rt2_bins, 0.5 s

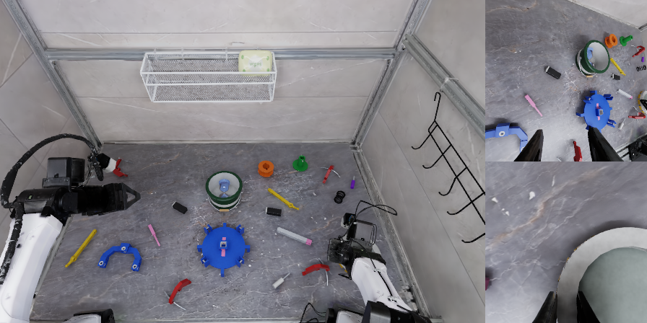R 237 -374 29, 49 -13 -86, -24 -97 1, 20. L 298 251 249, 53 -42 -74, -9 -89 44, 44. Camera -120 -51 885, 65 -1 -76, -2 -100 0

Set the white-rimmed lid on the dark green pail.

0 134 144 175 129 129 137 229 128 128 128 128 128 128 133
